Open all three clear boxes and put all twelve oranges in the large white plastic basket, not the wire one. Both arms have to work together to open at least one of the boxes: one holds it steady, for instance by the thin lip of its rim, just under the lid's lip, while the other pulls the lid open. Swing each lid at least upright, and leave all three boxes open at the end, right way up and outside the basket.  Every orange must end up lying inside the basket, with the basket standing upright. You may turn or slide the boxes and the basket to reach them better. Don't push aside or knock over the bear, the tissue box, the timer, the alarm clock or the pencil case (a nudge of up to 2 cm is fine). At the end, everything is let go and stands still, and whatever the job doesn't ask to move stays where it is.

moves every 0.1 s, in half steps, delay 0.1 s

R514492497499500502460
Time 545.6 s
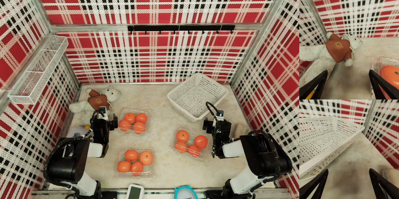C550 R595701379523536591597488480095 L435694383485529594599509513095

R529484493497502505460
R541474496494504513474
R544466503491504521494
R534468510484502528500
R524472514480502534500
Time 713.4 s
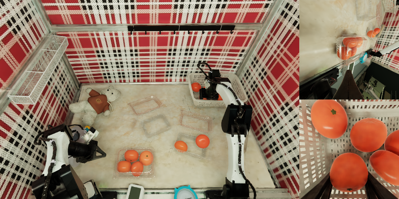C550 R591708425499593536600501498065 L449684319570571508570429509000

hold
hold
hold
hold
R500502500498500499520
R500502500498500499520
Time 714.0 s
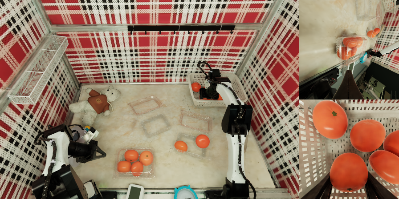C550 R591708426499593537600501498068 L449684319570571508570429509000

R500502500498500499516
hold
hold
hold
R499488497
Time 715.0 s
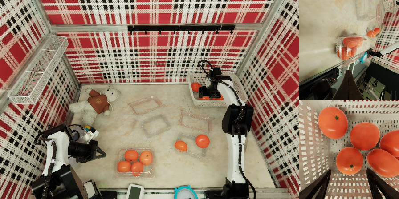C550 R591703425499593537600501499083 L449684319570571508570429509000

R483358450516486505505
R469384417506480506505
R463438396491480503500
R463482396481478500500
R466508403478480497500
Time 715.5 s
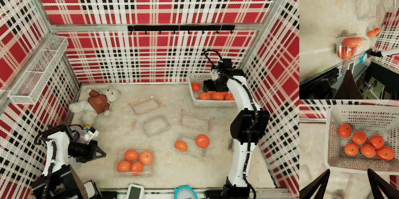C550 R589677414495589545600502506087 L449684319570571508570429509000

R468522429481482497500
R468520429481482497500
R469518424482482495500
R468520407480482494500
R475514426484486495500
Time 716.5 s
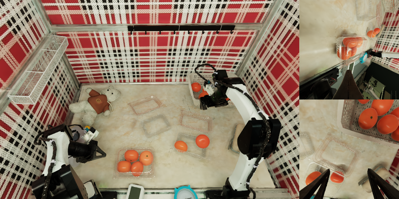C550 R579681384494597523597500524087 L449684319570571508570429509000

R484524420481484492500
R479530405478482493500
R483522424483486493500
R486520424483486493500
R485522418483484493500
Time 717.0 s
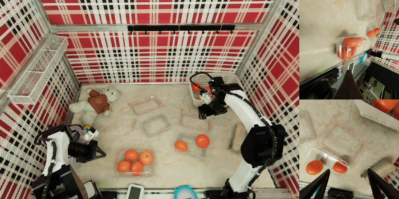C550 R576684371495599515595500532087 L449684319570571508570429509000

R483528405480480494500
R487522422483484493500
R490522431484486495500
R493524438484486495500
R492528435484486495500
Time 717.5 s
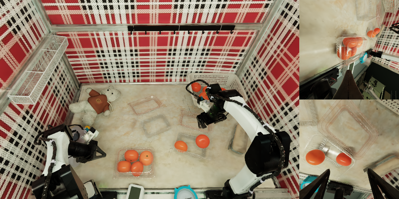C550 R573686359497600507592500540087 L449684319570571508570429509000

R494524443486488496500
R495520449488490497500
R497518457488492497500
R498520463489492495500
R499522466491492496500
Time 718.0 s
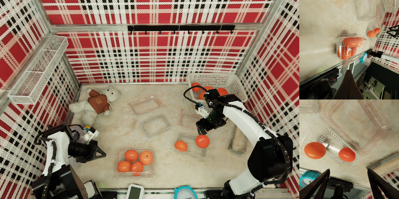C550 R572688353497600504590501544087 L449684319570571508570429509000

R500526464491494496500
R499526468491494496500
R498524474492494497500
R499520480494494498500
R499516483495496497500
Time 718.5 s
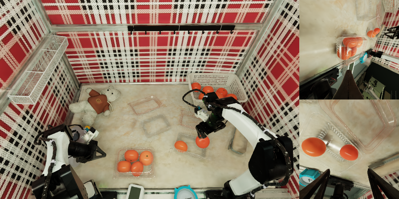C550 R572691350498600500589501546087 L449684319570571508570429509000

R500512486
R500510486
R500510486
R500510486
R500510488
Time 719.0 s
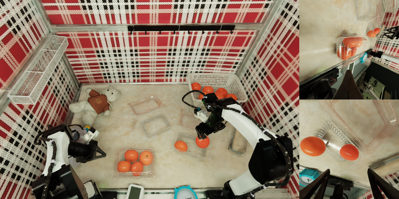C550 R571692349499600500588501547087 L449684319570571508570429509000

R500506493
R501504496
hold
hold
hold
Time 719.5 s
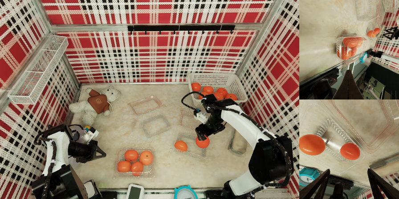C550 R572692348499600499588501547087 L449684319570571508570429509000

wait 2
R499516502
R499532504
R498556506
R495566511
R496554514
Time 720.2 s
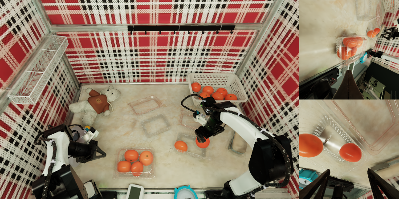C550 R572699347500600498588501547087 L449684319570571508570429509000

R493552514
R491550513
R492542509
R493542507
R494538506
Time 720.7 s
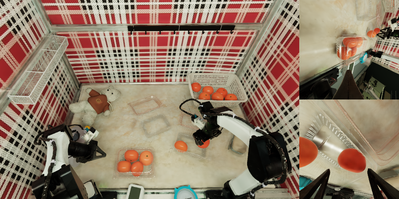C550 R571706348499600500587501549087 L449684319570571508570429509000

R493538503
R494536501
R496528502
R496526502
R497528501
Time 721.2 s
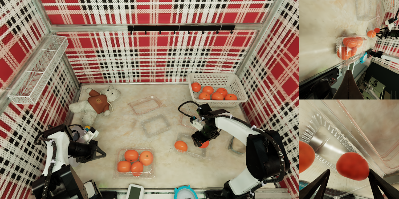C550 R570709348499600501587500549087 L449684319570571508570429509000

R497532498
R498532496
R498524499
R499518502
R500516500
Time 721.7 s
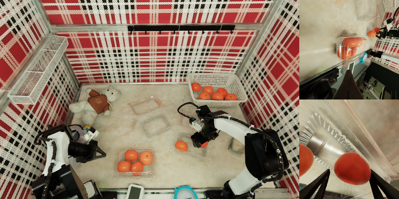C550 R569712348499600501587500549087 L449684319570571508570429509000

R500516500
R500516500
R501512498
R500506500497502501460
R500500500499500502460
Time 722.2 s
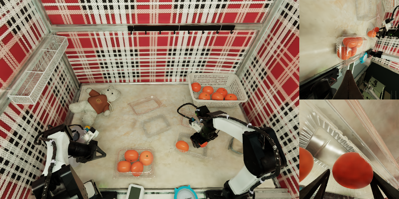C550 R569714348500600499588501548070 L449684319570571508570429509000

R500500500500500500472
R502500501500500500478
R502500501500500500478
R502500501500500500478
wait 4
R500476500
R500452500
R500406500
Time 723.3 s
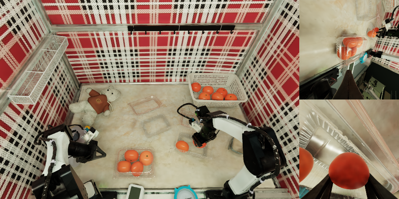C550 R570713347500600498588501548064 L449684319570571508570429509000

R499366502
R507352526511504502490
R516360544513508502490
R527400554513510499490
R532434557513512499490
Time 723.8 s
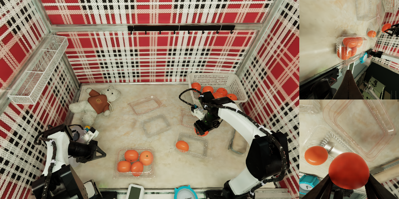C550 R569688358497600509589498545064 L449684319570571508570429509000

R531462559511510498490
R523478541507506497490
R521472555513504499490
R522466565517504499490
R525460581523506501490
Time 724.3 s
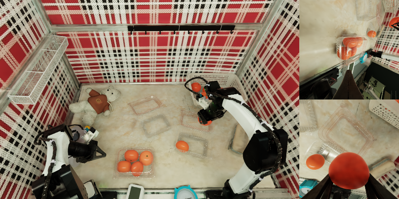C550 R574683369498599515592495539064 L449684319570571508570429509000

R521468566519504500490
R519466570522504500490
R517462576523502501490
R520456593528504502490
R517462576525502502490
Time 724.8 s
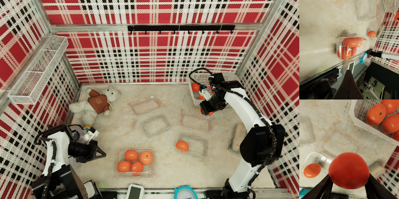C550 R578678382499597526593492535064 L449684319570571508570429509000

R516464578526502500490
R516464580526502500490
R517458598531502501490
R516464580526502500490
R515470582525502502490
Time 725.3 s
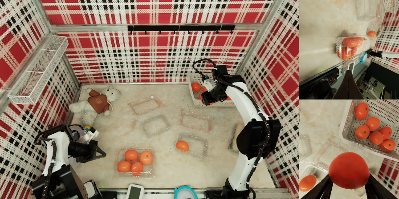C550 R581674396499593537594489531064 L449684319570571508570429509000

R517476588525500502490
R520478604528502502490
R517482583523502501490
R515492582523502501490
R514498584523502501490
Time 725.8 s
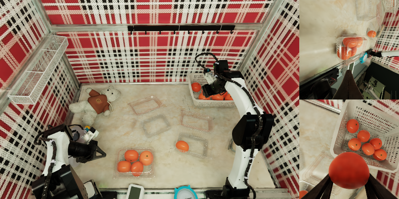C550 R584674408500589545595486528064 L449684319570571508570429509000

R518502600525502502490
R517500583522502503490
R516506580522502503490
R512508580524500504490
R512514594527500503490
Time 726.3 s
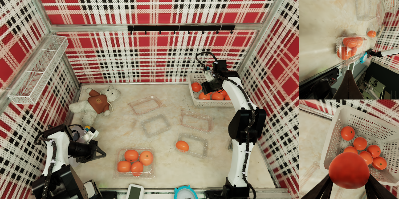C550 R587681422501586551596485525064 L449684319570571508570429509000

R509508580524500504490
R508518575521500504490
R508522572519500503490
R508528579521500504490
R506522567519500503490
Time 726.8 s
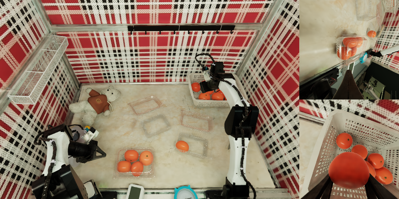C550 R588689432500583555596484523064 L449684319570571508570429509000

R504526553515500503490
R500518543515500503490
R500514540515500503490
R497514537512500503490
R498516532509500504490
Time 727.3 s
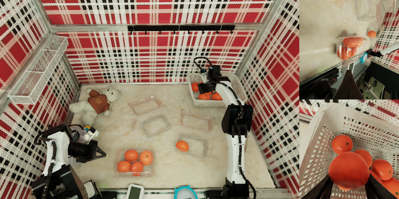C550 R589699438500582557596484522064 L449684319570571508570429509000

R497512527509500504490
R496510524508500503490
R495508518505500503490
R495514516
R495516516
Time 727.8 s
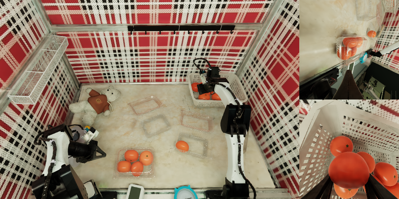C550 R589701440500581558596484522064 L449684319570571508570429509000

R494520513
R495520511
R494520508
R496518507
R497518505
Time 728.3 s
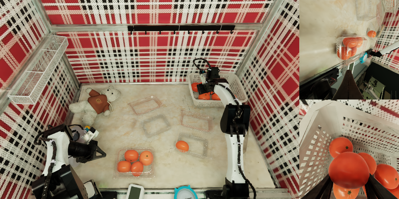C550 R589702441500581559596484522064 L449684319570571508570429509000

R497518505
R497518505
R496516502
R497512501
hold
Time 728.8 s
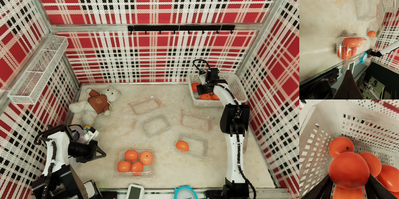C550 R589705441500581558596485522064 L449684319570571508570429509000

R499492504
R499490504
R499492504
R499492504
R501492503
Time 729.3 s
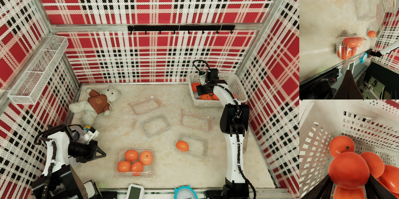C550 R588705441499581559596485522064 L449684319570571508570429509000

R501492503
R501492503
R501492503
R499494502
R499494502
R501494503
R501494503
R501494503
R499494502
R499494502
R500496500
R502496501
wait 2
R500504500
R500510500
R500512500
R499520497
R501528496
R500530493
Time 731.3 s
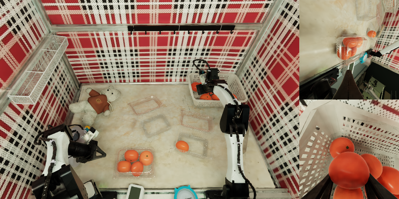C550 R588704442499579561596485521064 L449684319570571508570429509000

R500534493
R501536491
R499538490493500500490
R499542490493500500490
R500544488493500500490
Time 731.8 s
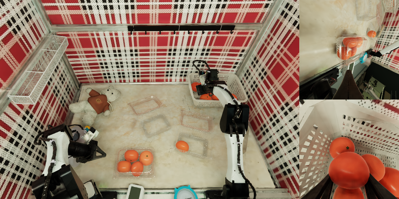C550 R588705443499579561596485521064 L449684319570571508570429509000

R500546488493500500490
R500546488493500500490
R500542486491500499490
R501542484491500499490
R500500500500500500490
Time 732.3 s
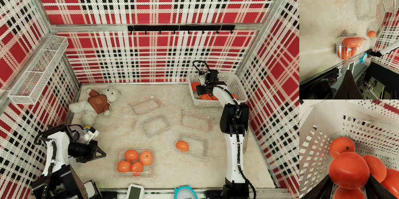C550 R588706443499578563596484521064 L449684319570571508570429509000

hold
hold
hold
R498498499500500500521
R498500499500500500521
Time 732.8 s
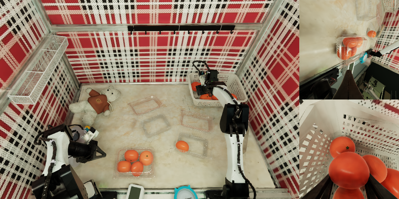C550 R588706444499578563596484521067 L449684319570571508570429509000

R500498500500500500516
hold
hold
hold
R500484493
